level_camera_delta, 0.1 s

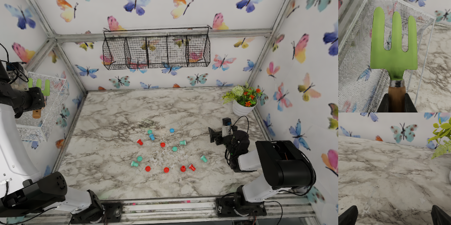R 251 717 464, -22 28 93, 97 -5 25, 93. L -472 413 378, -32 74 59, 92 11 37, 21. Camera 808, -1 78 62, 100 1 0

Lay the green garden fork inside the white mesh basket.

R500500500 L479511501494513498479
